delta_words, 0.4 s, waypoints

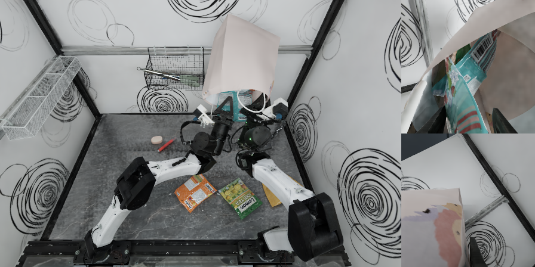R 220 436 527, 40 -42 81, 83 55 -12, 4. L 106 480 540, 33 -53 78, -20 -84 -50, 54. Camera 879, 0 77 64, 100 0 0

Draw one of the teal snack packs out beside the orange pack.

R left 2 away 1 ccw 1 close 3 L left 1 up 5 near 1 tipaway 1 open 1
